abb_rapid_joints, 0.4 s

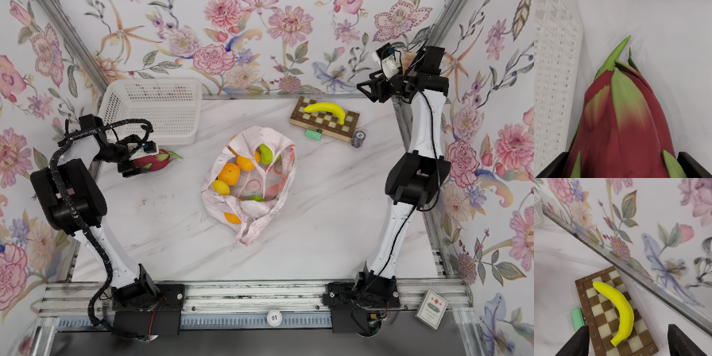R joints -16 138 142 -51 -48 -38, 592 -346 243, 64 59 -49, 67 -74 -2, 59. L joints 20 120 88 -47 31 102, 433 373 64, 33 -43 -84, -94 -17 -29, 83. Camera -89 -37 931, 46 0 -89, -1 -100 -1
T_ROB_R: MoveAbsJ [-16.5,138.0,141.7,-51.0,-48.4,-37.9], vmax, fine, tool0;
T_ROB_R: g_MoveTo 59.2;
T_ROB_L: MoveAbsJ [20.2,120.1,87.7,-46.9,31.3,102.0], vmax, fine, tool0;
T_ROB_L: g_MoveTo 82.8;

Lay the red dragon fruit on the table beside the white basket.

T_ROB_R: g_MoveTo 60.2;
T_ROB_L: MoveAbsJ [19.4,121.3,85.9,-43.6,34.4,101.6], vmax, fine, tool0;
T_ROB_L: g_MoveTo 78.2;
